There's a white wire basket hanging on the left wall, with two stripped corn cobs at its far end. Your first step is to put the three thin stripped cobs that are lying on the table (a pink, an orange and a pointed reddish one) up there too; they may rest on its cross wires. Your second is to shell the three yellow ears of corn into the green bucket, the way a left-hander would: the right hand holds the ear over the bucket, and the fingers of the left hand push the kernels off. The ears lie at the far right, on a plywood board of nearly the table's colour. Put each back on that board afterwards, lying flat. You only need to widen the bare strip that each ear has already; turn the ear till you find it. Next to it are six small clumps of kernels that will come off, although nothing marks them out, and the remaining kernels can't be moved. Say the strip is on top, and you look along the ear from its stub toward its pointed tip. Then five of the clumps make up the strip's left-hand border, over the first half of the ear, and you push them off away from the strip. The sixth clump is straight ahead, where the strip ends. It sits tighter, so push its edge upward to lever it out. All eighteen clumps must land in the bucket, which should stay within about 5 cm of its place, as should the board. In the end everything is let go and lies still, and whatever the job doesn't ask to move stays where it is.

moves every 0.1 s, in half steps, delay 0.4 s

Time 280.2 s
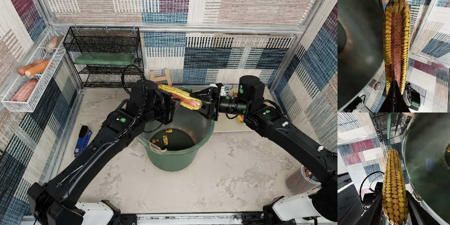C552 R520635369405517527511596476047 L510635370564539567509410544000

hold
hold
hold
hold
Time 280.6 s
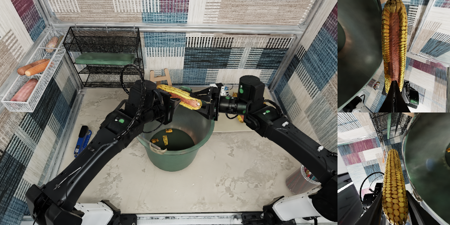C552 R520635369405517527511597476047 L510634369564538567508410543000

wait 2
L506504504
L512506508
L516510513
L520516518
L520518520499500503514
L518518521499500503506
L514512516500500500505
R497502497 L511508513
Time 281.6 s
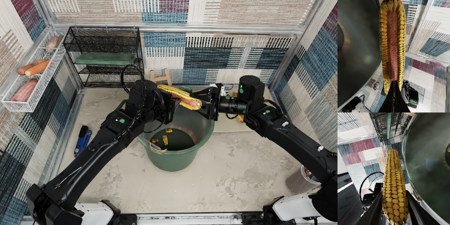C552 R520634369405517527511597476047 L510633369564537567508410542000

R496502495 L508508510500500500509
R496502495 L507510508498500501507
R496502495 L507512508
R496502495 L507510508
